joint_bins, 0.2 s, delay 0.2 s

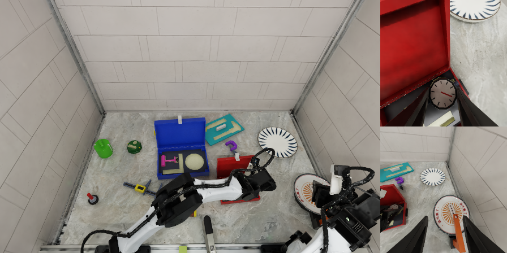R joints -59 27 41 -52 -37 -34, 175 -405 228, 83 -23 -51, -20 -97 12, 62. L joints -67 135 104 -27 -26 -36, 276 -195 49, 58 -28 -76, -42 -91 2, 49. Camera -122 66 886, 65 -1 -76, -1 -100 1

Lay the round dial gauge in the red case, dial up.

128 128 128 128 128 128 171 128 129 128 128 128 128 122
